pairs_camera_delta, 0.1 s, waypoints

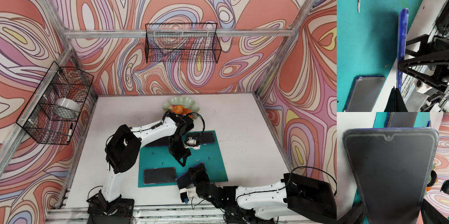R 122 311 830, -41 -18 89, -32 -89 -33, 76. L 69 246 811, 26 89 37, 45 22 -86, 1. Camera 888, -1 -62 -78

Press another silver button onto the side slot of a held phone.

R: position x=+1 y=-4 z=+1 rotation rx=+0.8 ry=+0.5 rz=+0.8 grip=-18 | L: position x=+4 y=+2 z=-7 rotation rx=-0.5 ry=+2.0 rz=-0.7 grip=-1
